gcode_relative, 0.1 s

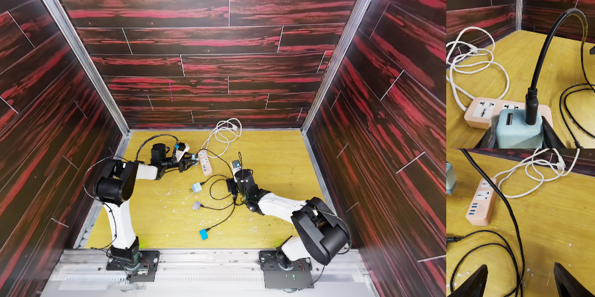R 332 -113 105, 78 28 -56, 34 -94 2, 73. L 443 92 103, 38 -89 -26, -91 -41 6, 41. Camera -128 -64 891, 63 1 -78, 0 -100 -1

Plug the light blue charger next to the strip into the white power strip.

T1 G91 G1 X3.1 Y8.1 Z0.5 A-0.1 B-0.1 C0.1 S72.5
T2 G91 G1 X1.6 Y3.2 Z-2.2 A-1.1 B-0.2 C-0.4 S0.0
